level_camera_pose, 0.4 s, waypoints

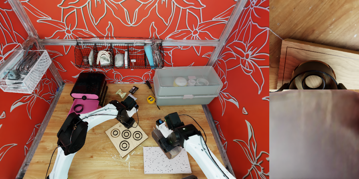R 166 753 277, -13 97 20, 85 0 53, 65. L -50 833 438, 16 97 17, 75 0 -66, 58. Camera 877, 0 75 66, 100 1 0
R542688319487597520585500553065 L488708359516597517575500434058

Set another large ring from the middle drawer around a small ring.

R542688319487597520585500553024 L487711359514598515575500434054
